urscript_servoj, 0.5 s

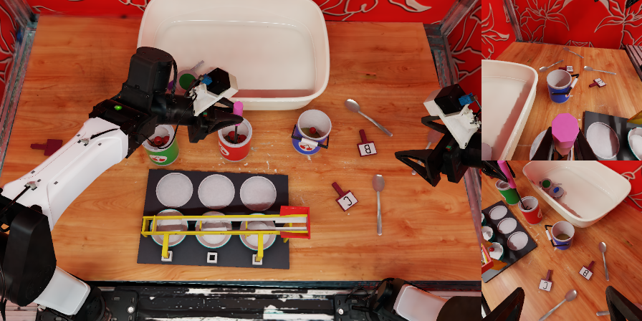R joints -26 77 81 -79 -48 -70, 278 -302 262, 49 59 -64, 76 -64 -2, 81. L joints -23 97 68 -10 50 30, 349 11 204, 16 -91 -39, -98 -18 0, 17. Camera -12 18 860, 38 -3 -93, 1 -100 3
servoj([-0.4579, 1.3486, 1.4052, -1.3779, -0.8426, -1.2216]) # right
rq_move(19) # right
servoj([-0.3986, 1.6846, 1.1906, -0.1661, 0.8732, 0.5321]) # left
rq_move(207) # left

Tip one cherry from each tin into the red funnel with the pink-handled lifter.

rq_move(16) # right
servoj([-0.3932, 1.7482, 1.0279, 0.0871, 0.8769, 0.5341]) # left
rq_move(255) # left
